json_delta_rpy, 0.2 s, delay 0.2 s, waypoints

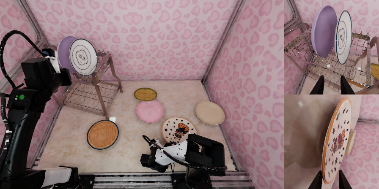R 172 -230 53, 70 -51 -51, 44 -25 86, 26. L 365 296 449, 93 11 -36, 11 -99 0, 30. Camera -130 -52 873, 64 0 -77, -1 -100 -1

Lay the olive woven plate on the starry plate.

{"right": {"position": {"x": -31.8, "y": 16.3, "z": 38.0}, "rotation": {"roll": 1.5, "pitch": 1.6, "yaw": -1.1}}, "left": {"position": {"x": -0.9, "y": 1.0, "z": 0.1}, "rotation": {"roll": 0.0, "pitch": 0.0, "yaw": -0.2}}}
